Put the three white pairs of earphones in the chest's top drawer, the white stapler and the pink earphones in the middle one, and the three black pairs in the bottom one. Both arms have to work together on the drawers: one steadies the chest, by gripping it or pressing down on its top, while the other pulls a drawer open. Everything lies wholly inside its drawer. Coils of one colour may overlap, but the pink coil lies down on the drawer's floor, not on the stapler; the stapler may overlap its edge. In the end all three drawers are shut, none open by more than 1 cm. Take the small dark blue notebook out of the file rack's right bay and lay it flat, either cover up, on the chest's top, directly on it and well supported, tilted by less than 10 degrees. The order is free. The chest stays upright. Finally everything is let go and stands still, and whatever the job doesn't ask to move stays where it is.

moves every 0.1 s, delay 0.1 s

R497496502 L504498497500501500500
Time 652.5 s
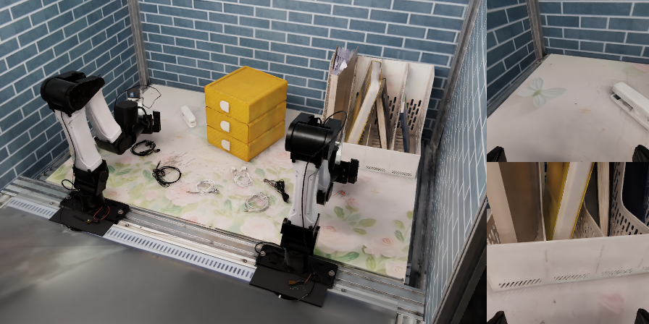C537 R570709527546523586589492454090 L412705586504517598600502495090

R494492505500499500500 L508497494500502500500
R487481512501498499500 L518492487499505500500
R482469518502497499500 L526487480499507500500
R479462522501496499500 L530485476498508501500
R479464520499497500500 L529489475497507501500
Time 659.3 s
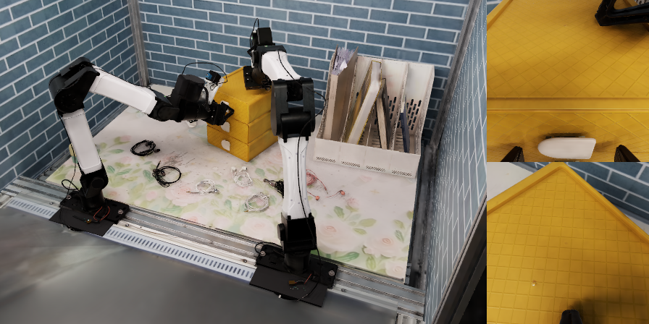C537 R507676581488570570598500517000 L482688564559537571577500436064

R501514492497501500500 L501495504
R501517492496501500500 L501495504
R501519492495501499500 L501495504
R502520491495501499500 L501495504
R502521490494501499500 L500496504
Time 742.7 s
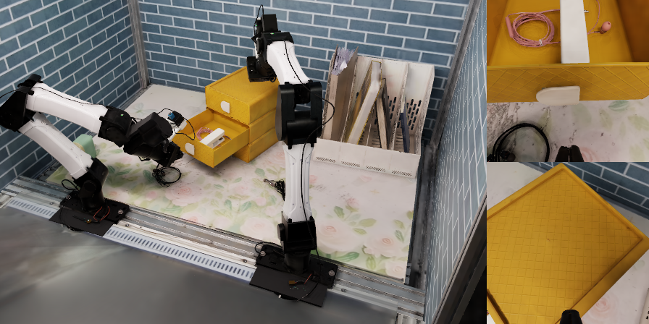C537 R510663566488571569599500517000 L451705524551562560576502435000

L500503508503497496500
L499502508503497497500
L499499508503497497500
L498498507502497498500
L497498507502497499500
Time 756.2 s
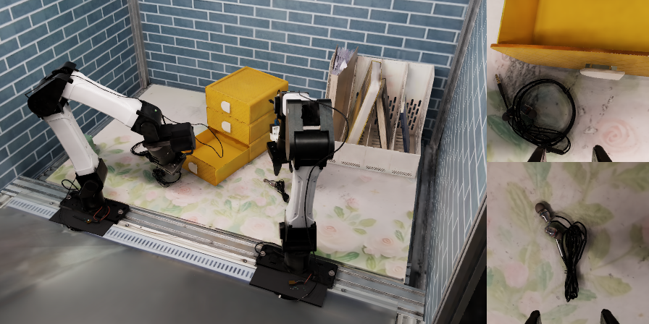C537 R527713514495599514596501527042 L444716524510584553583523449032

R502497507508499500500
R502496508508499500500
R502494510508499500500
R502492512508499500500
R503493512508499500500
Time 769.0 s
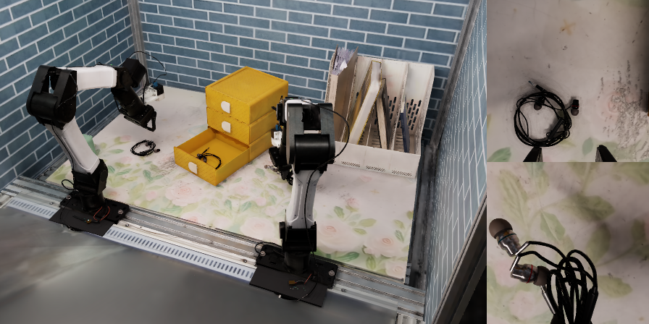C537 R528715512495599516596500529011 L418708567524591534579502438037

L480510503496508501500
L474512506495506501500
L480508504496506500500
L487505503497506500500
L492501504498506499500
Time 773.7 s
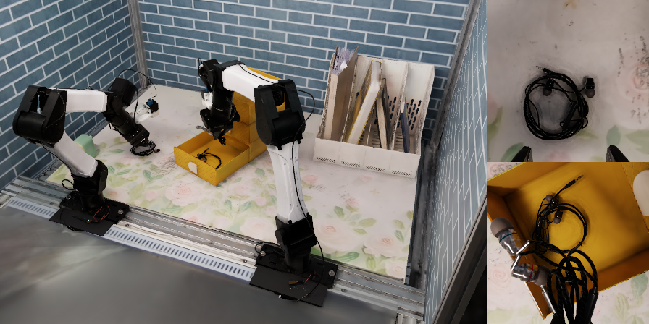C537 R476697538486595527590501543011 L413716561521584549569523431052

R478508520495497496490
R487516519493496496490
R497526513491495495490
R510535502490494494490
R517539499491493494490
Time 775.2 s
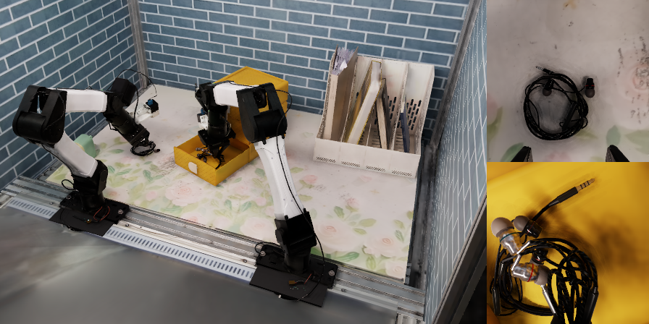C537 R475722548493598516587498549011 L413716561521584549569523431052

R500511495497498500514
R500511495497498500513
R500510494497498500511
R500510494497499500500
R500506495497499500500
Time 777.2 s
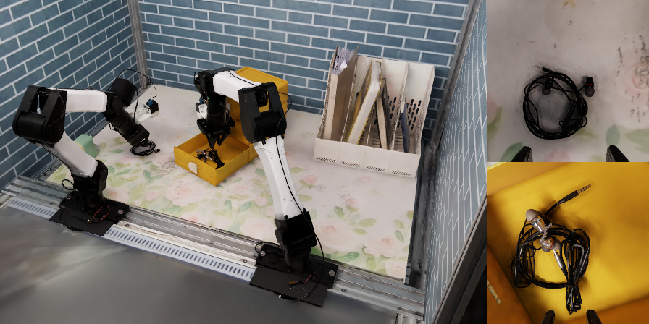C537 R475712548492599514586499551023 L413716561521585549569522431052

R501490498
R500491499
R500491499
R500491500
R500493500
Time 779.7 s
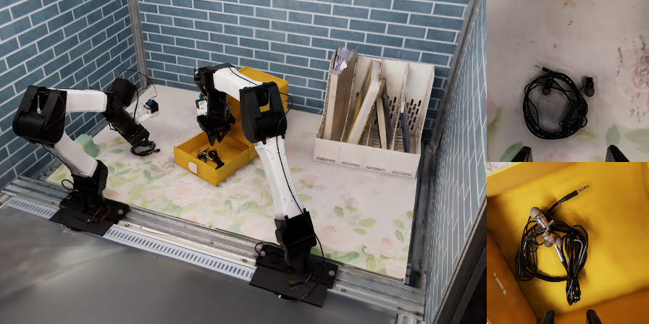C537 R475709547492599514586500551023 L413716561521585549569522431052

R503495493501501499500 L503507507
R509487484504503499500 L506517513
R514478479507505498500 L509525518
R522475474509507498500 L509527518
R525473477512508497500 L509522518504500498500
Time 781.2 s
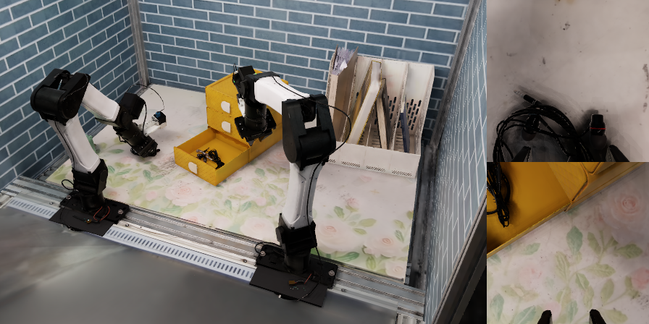C537 R506693527501591541594485531027 L417731569523583551568524431052

R543495503511506496500 L497510495497499501500
R534493505509505496500 L497510494496499501500
R532492507510504496507 L497510494496499502500
R535494508510504496507 L497510493496499502500
R543496505510505496500 L496510493496499502500
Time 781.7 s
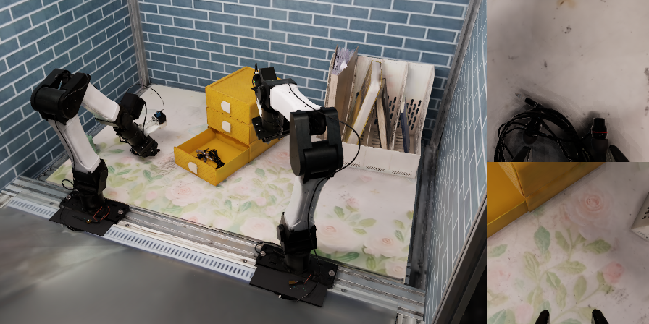C537 R520691525506587550595480523032 L417731569523582552569524431052

R532495506509504497500 L496510492495499502500
R529493508509503497500 L496510492495499502500
R531493509510502498500 L496510492495499502500
R541494508511504498500 L496510492495499502500
R531494508509503498500 L496510492495499502500
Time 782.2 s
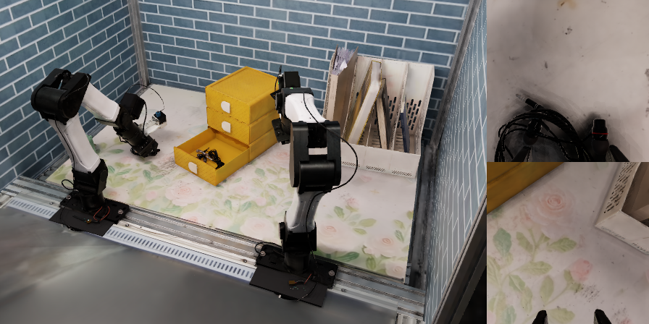C537 R536690524514581557596475513033 L417731569523582552569524431052

R528492510510501498506 L496510492495499502460
R530492511510501498506 L496510492495499502460
R540493509511503498500 L496508493496499502465
R530493509509501498500 L496506495497499502486
R528491511510500498500 L496506495497499501487
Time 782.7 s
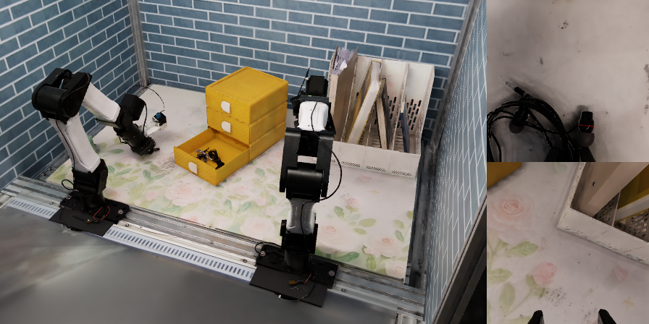C537 R551689524520575563596472502039 L417732569523583551568523431013

R531491511511500498500 L497506495497499501487
R539490510512502498500 L497505495497499501487
R530491510510501498500 L498505495497500502490
R529490512511500498505 L497505495497499502490
R532491513512500498505 L497505495497499502490
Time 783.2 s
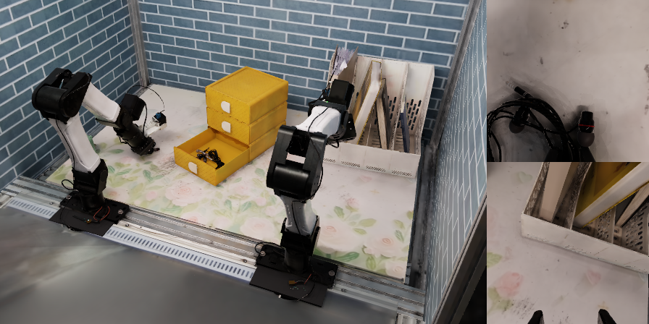C537 R565686524525568569595471494040 L417732569523583551569523431013

R541493511512502498500 L497505495497499502490
R531495511509501498500 L497505495497499501490
R531495513510500498500 L497504495497499501490
R534494514511500498500 L497502495497500501490
R543494513512502498500 L497500495497500501490
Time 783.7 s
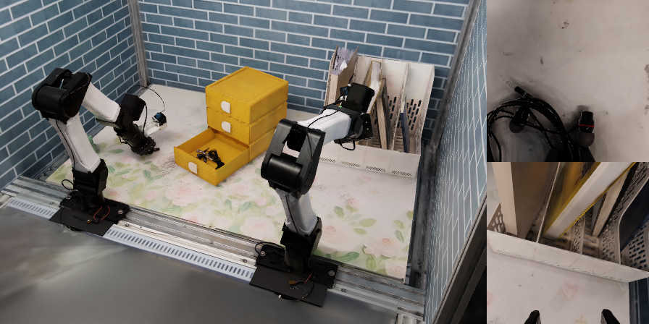C537 R578684525530559575594470487043 L417732569523583551569523431013

R533496512510501498500 L497500495497500501490
R532493513511501497500 L498494495
R536492514512501497500 L497489493
R543493514513502497500 L497484493
R548494513513503497500 L497477492
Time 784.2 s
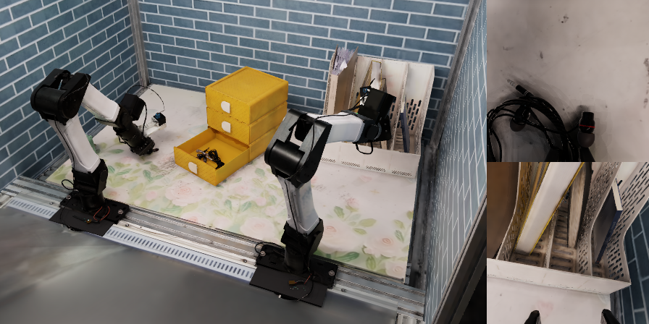C537 R592684526534551579593470478043 L416732567521584550569523431012

R544489515513502496500 L498473494
R538485516513502496500 L500468497
R533482516513502496500 L503466504505501497490
R522482513510501496500 L504465507507501497490
R515485511508500497500 L504466508507501496490
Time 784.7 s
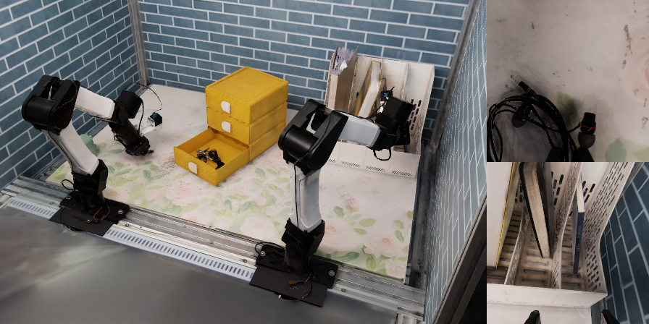C537 R605685528539543582591471472043 L413728561518588544568520430011

R510488509506500498500 L504467508507501496490
R509490508505500499500 L505468510508501496490
R509493507504500500500 L505469511508501496490
R508494507504500500500 L505471513508501496490
R507495506 L506470513509501496490
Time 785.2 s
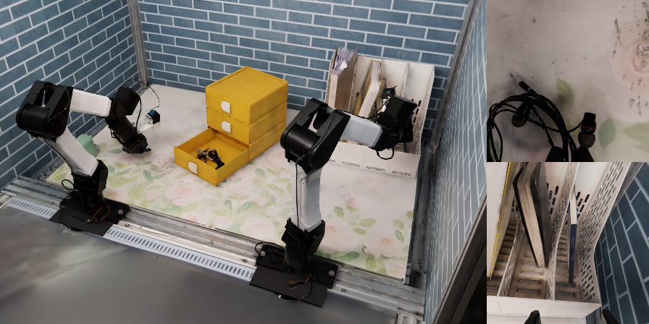C537 R607683529539539583591470471043 L412724558518589542568520430011

R503497503 L505470513509501496490
R502497502 L505469514510501495490
L506471515510501495490
L507474516510501495490
L507475517509501495490
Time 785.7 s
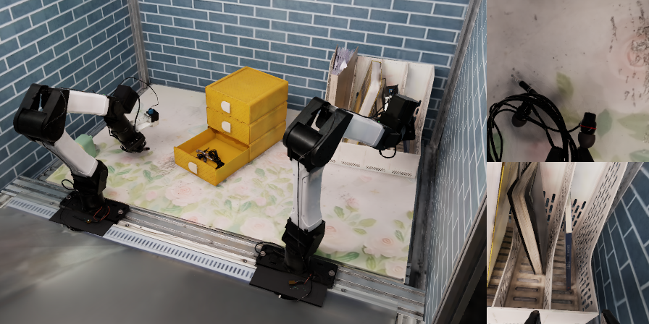C537 R608681531539536585591471470043 L411722557518589542568520430011

R500502499 L508475518509501495490
R500502499 L508475518510501495490
R500502499 L508475518510501495490
R499502499 L507479516509501496490
R499502500 L506485512507501496490
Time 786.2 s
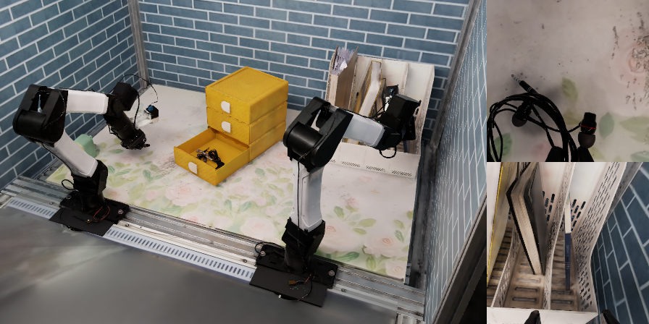C537 R609681531540536584591471470043 L412719558519587545569521430011

R499502500 L505492508504501498490
R499502500 L503497504
L502498502
R499502500
R499502500
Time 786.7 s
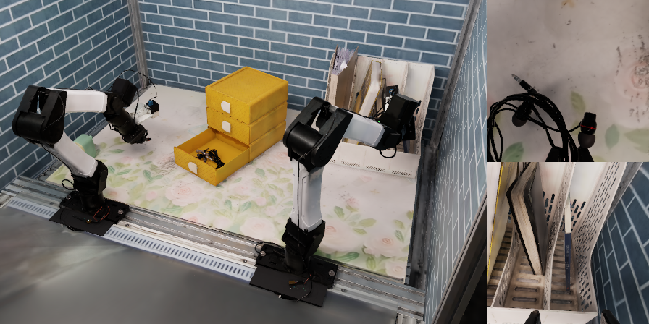C537 R609681531540536584591471470043 L413716561521585549569523431011

R499502500
hold
hold
R500502499
R500502499
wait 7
R502504504 L502497497499501500490
R505507508 L505493495499502501490
R512514518 L513486489497506503490
R518515528500499499500 L520482482495509506490
R517505527502499497500 L515486483495506506490
R517497528504499496500 L514490479493506508490
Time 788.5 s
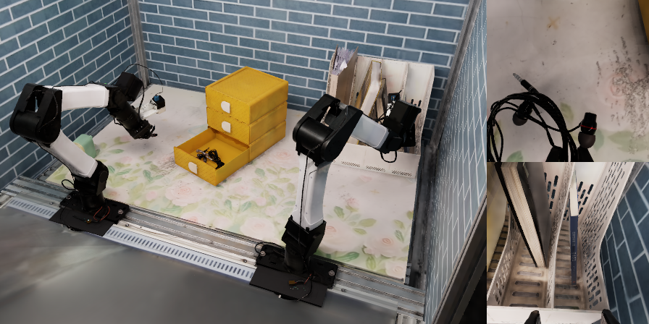C537 R611691535537542583593474472043 L420710560525584547561524425011

R518493529505500495500 L515494475491506510490
R521495533505500495500 L520490473491508511490
R519499533504500496500 L524490473492509511490
R517499531504501496500 L523493474493509511490
R516496530505501496500 L523496474493509512490
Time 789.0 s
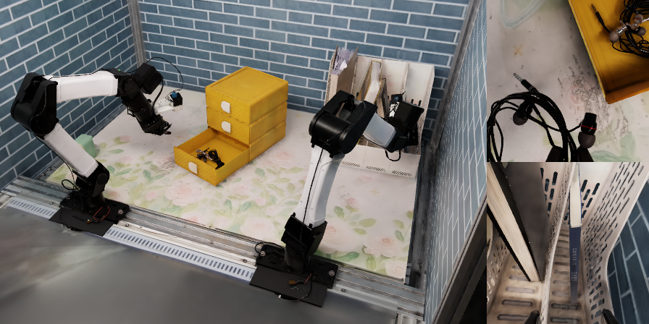C537 R617696545536542584593474474043 L433703552526589538546523414011

R512491522505501496500 L511500481495504510490
R512490521505501497500 L513502483496505509490
R512491521504501497500 L516504483497506508490
R513492525504501497500 L526503481497510508490
R509494519503501498500 L518503485498507506490
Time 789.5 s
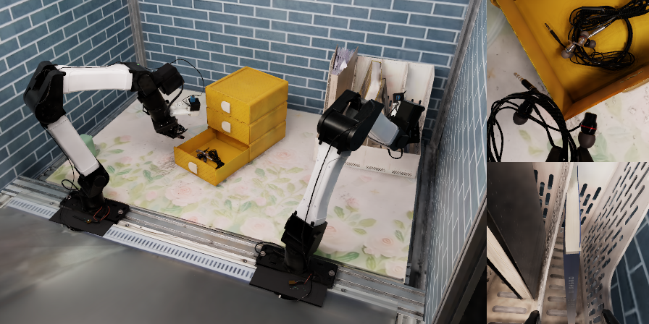C537 R621699552536540584593473474043 L445701545524593530530522407011

R508495517503501498500 L519504488499507505490
R508493516503502498500 L522507488500509504490
R509494518503502498500 L528508488500511504490
R508494517503501498500 L534510488500516501490
R507494515503501498500 L538510491501518498490
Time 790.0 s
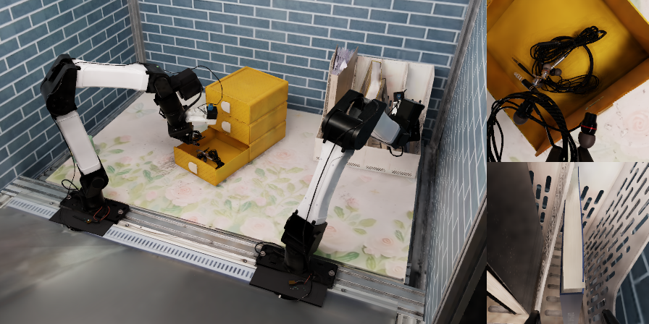C537 R623701557536540584592472474043 L457703539524594524515521403011

R506493511503501498500 L531508494501516496490
R504491509503501498500 L531508496501518493490
R503490508503501498500 L531507499500521491490
R503490508504501498500 L531509504499524489490
R503490508504501498500 L528511506498525488490
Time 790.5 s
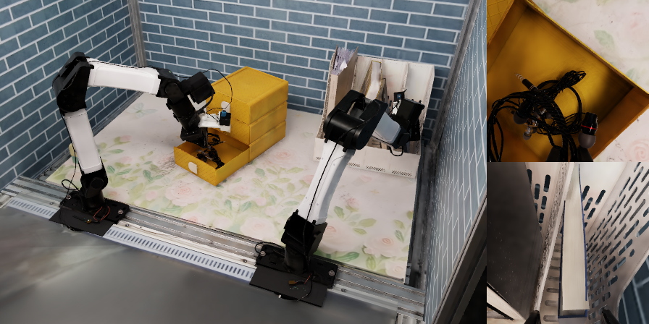C537 R624701558536540584592472473043 L470705538535592519494523403011

R503490507503501498500 L521512511498523488490
R502491506503501499500 L516514510497523488490
R502493504502501499460 L510523505497520491490
R502497502501500500460 L506529502497516494490
R501500500500500500478 L505532500497512496490
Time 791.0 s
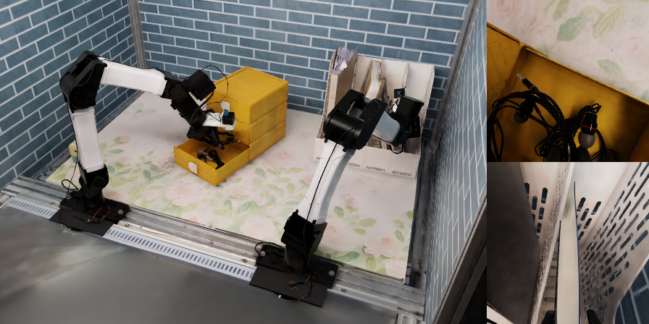C537 R624699560538537585592472472015 L477709544550586508475523406010

R500500500500500500493 L506531502498508497490
R500500499500500500493 L509526507498505498490
R500500499500500500493 L510522511498503499490
R500498499 L511516513
R500495499 L513508515
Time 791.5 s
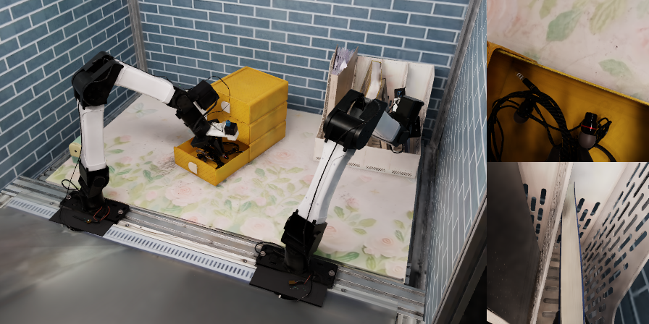C537 R625699560538537585592472472008 L480719546552586503468522408010

R501486498 L511502512
R501478497 L507502507
R501464494 L502503503
R501450492 L499504500
R500451492 L499504500
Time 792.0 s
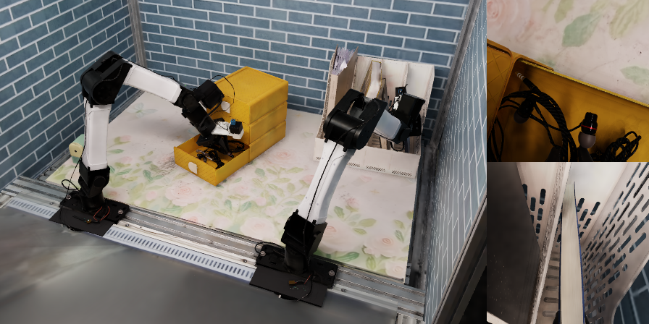C537 R625698561537540584592473472008 L484720550553585503468524408010

R498440491503499497493 L498504500498500500514
R498434488504499496493 L498504500498500500513
R498439488504499496493 L498503500498500500511
R498437488504499496493 L499503499
R496438489504498496493 L499502498
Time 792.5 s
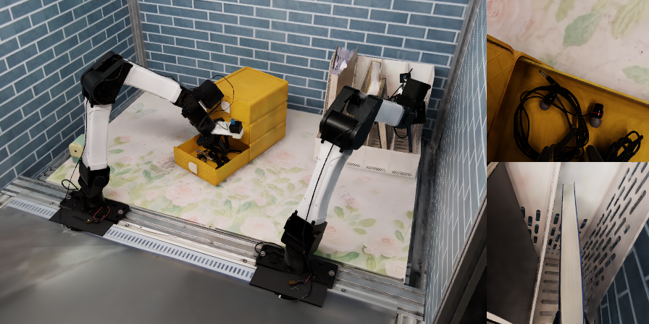C537 R625686559537541583592474472008 L484720551553585502468523408022

R495445490503498497493 L499498498
R495452490503498497493 L499494499
R495461491503498496493 L498485498
R495468492503498496493 L497475498500499500500
R495471493503498496493 L492465494500495498500
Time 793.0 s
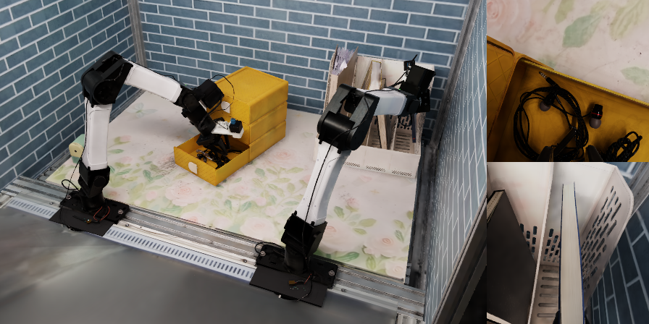C537 R625677557537542583592475471008 L484719551553585501468522408022

R496470494504498495493 L487457489500492497500
R497468495505498495493 L479456483499486494500
R497467495505498494493 L473464477498482494500
R497469496505498495493 L464482471496477495500
R498476498504498496493 L464491470496475494500
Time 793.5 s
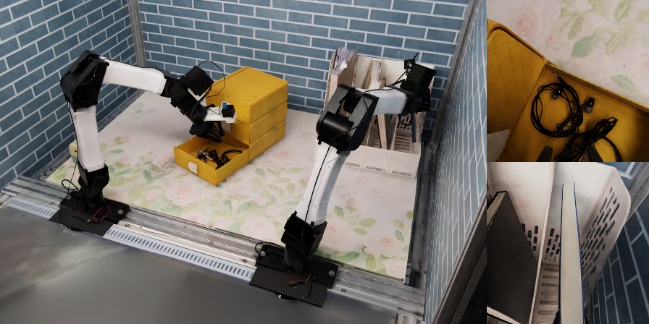C537 R624674556537541583592474472008 L479705546559580507479524405022

R499488500502499497493 L465497472497472492494
L467499477498471490494
R501507501 L470502481499470488491
R501507501 L471505485499469488495
R501507501 L473509488499468487494
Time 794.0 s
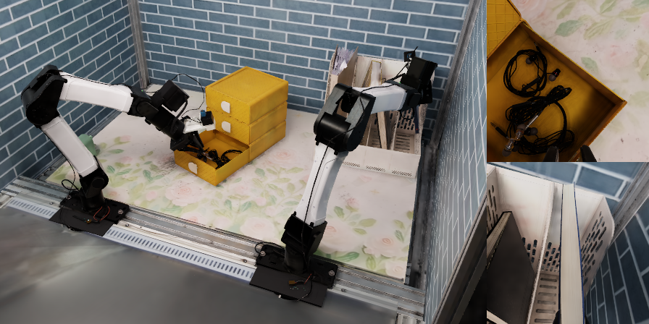C537 R624667556537537585592472472008 L465706532562576519507520402013

R501507501 L475511491499467487500
R501507501 L477514496499467486495
R501507500 L479515500500466486500
R502507500 L482516505500465485494
R501507500 L485515508500467485500
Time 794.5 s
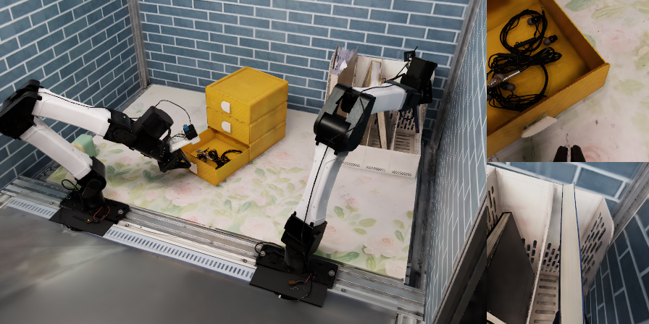C537 R624667556537536585592472472008 L456715523562570535536514408001

R501506500 L489508512501472487500
R501505500 L493505515502474487500
R502505500 L496504514502476488500
R501503500 L495507512502478489500
R501503500 L494504511502482490500
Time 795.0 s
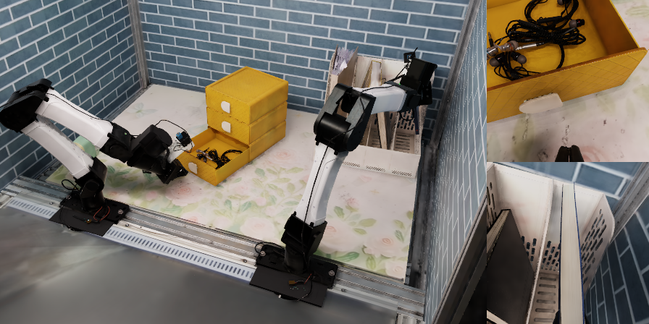C537 R624668556538537585592472472008 L453721523558566549559508420000

R501503501 L495501512503483490500
R501503501 L496500512503484491500
R501502501 L496503511503485492500
R500501500 L495504511503485492500
L495503510503487493500
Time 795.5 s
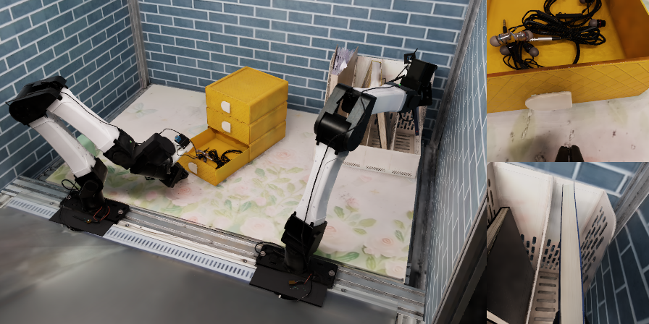C537 R624669556538537585592472472008 L453724525554562556570503429000

L495499509503489494500
L495496508503492494500
R500498500 L494495506504494496500
L493496506504494497500
L493497506504495498500
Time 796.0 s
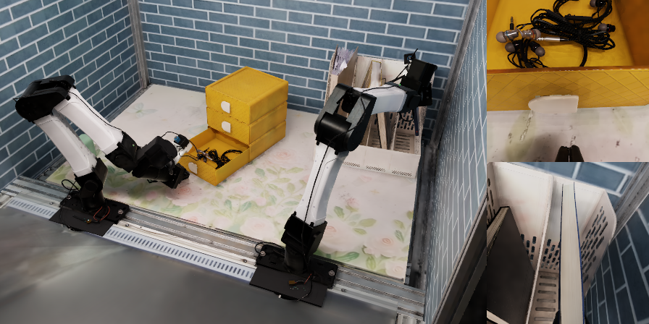C537 R624669556538537585592472472008 L454725526553561559574500433000

L493498505504495498500
L494498505503496499500
L496497504502497499500
L498497503
L498498501
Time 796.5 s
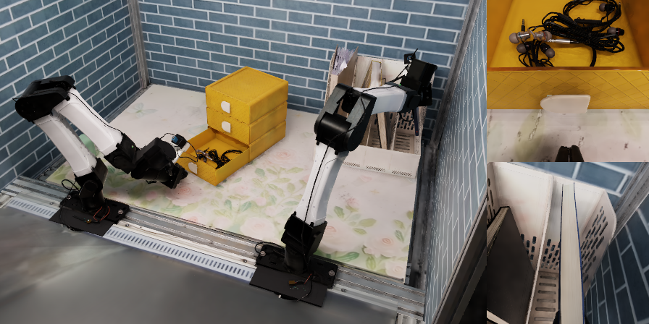C537 R624669556538537585592472472008 L452725527552558563577500436000

hold
L499502500
L499503499
L499503499
L499502499
L499502499
L499502499
L500502499
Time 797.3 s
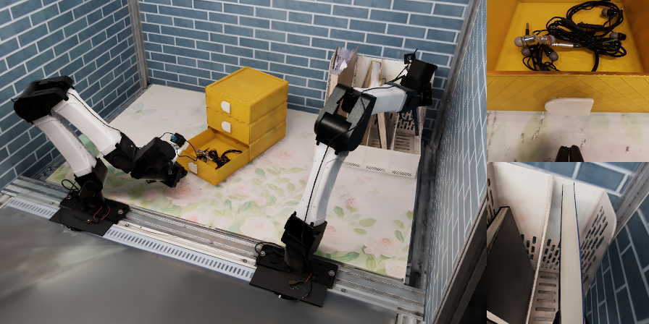C537 R624669556538537585592472472008 L452724528552557564578500437000

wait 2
R498497495 L502501502
R497496490 L504501504
R492493478 L510501510
R487490465 L516498516
R480485456501499501493 L524494520502501496500
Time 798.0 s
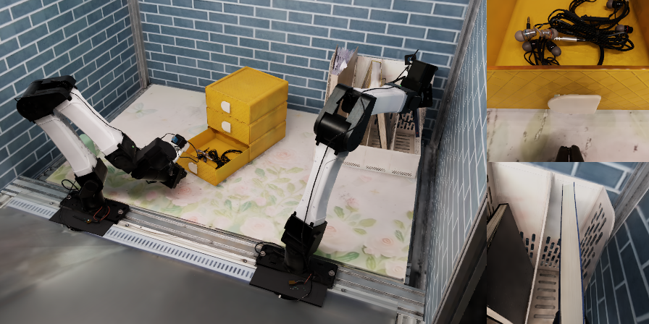C537 R624670553538538584592472471008 L451727529549560564578503438000

R476479455502499502493 L531488521503503493500
R473481459502498503493 L535485521504503491500
R468487462502498506493 L538483524505503489500
R465494464501498510493 L540482526507504488500
R463497465501499512493 L541481528508504487500
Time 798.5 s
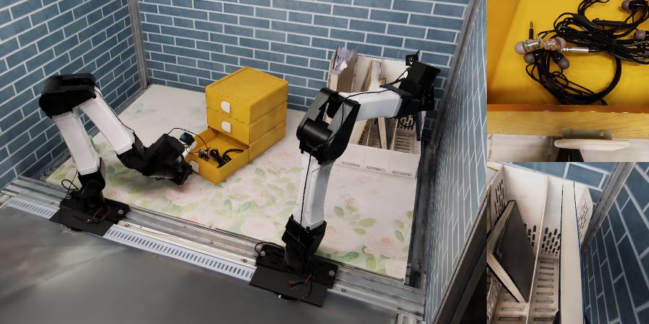C537 R618662536540536584591474469008 L456730537547560565579505439000

R459497468502499516493 L543477530509503485500
R456497470503500518493 L545474531510503484500
R453498472503500520493 L545473532511503483500
R451500476503501522493 L544473532511504483500
R451501478503501523493 L543472532511504483500
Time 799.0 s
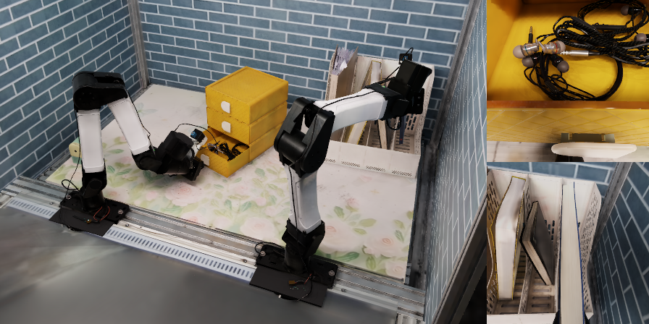C537 R605656525536538585593487466008 L465731547550553569579506439000

R451503480503501524493 L542472531511503484500
R450504483503501525493 L539472528510503485500
R447505487504501525493 L535472526509503486500
R447505491504500525493 L531473523509503487500
R448505494504500525493 L527474521507502488500
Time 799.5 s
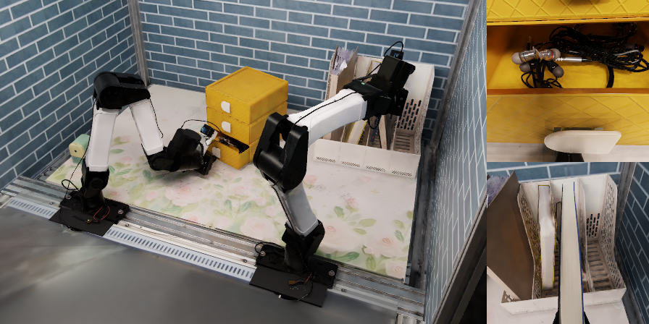C537 R589651518531539587593509463008 L474730556554545571578504438000

R449504496504501525493 L525476519506502490500
R452505497503502525493 L523476517505502490500
R453506499503503524493 L521478517505502491500
R456506500503504524493 L518482515504502493500
R459507502503505523493 L516486514504501494500
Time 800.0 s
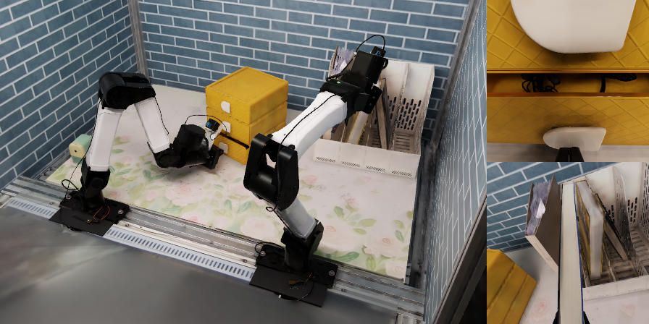C537 R569646518519537591589533468008 L479727561557540572578502437000

R461507504503506523493 L514487512503501495500
R463506506504507522493 L513489511503501495500
R466506507504508521493 L511489510503501496500
R468504509505509520493 L509490509503501496500
R470501512507510519493 L509490508503501496500
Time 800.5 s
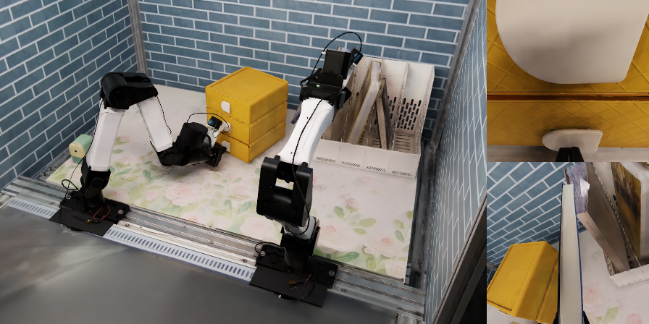C537 R549646521509536593578555471008 L481726563557538572578501437000

R474499513508510517493 L508490507503501496500
R475499515509511517493 L508491507503501496500
R476497517510512517493 L508490507503501496500
R475497518510512516493 L507490506502501496500
R475499521510513517493 L504490502502501497500
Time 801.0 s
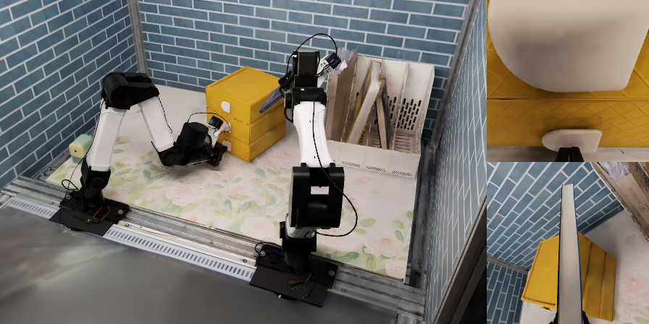C537 R532645526504531595565571474008 L482726564558538572578502437000

R476501522511513517493 L501490499502501497500
R476502523511513517493 L499490497502500497500
R477503523512514517493 L493488493501500497500
R476502524513514517493 L486485490501499497500
R476502523513514517493 L481485486
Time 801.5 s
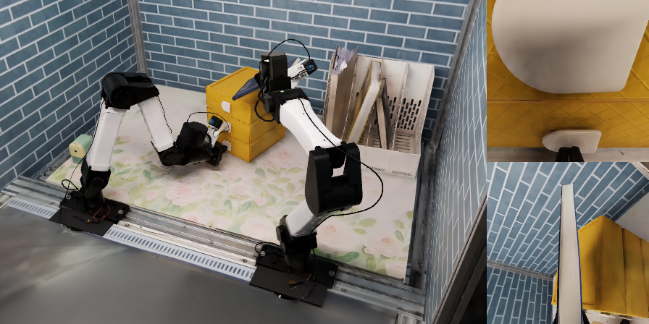C537 R517647535505524597549584477008 L482726563559537572577502436000

R477504523513514518493 L473483488499498499500
R477506523514514518493 L466483492498497500500
R479508522513513518493 L462485494498497501500
R480511521513513517493 L458488501496496503529
R482512520513513517493 L457493506495496505529
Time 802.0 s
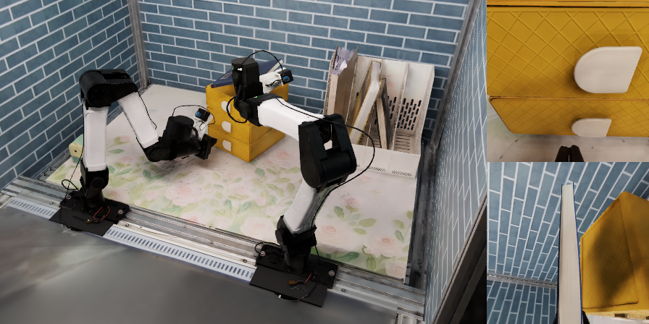C537 R503652545512514598531593483008 L472716562559533574579499438004

R482514520513513517493 L456494509493497507520
R490510513510511514493 L467501503494499507500
R492511510509510513493 L468505503493501508528
R493509509509510513493 L467509503492502509528
R489514512510510513493 L460505509491500509516
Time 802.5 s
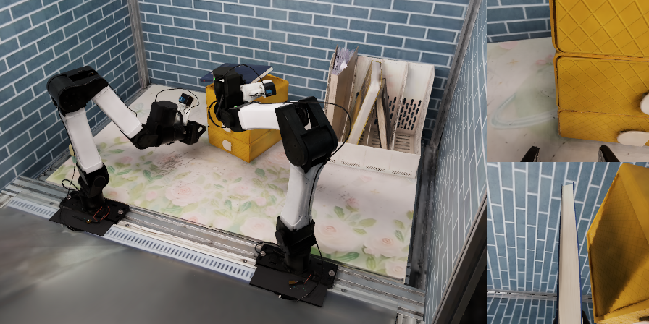C537 R495658553520507598516598490008 L460707569554534577582498443048

R490514510507508510493 L469504503493501507500
R493512507506507509493 L473503502492502507528
R497508505507506508493 L473502505492503507527
R496510505507506508493 L468495512493501506514
R496512504505505506493 L477492508495502504500
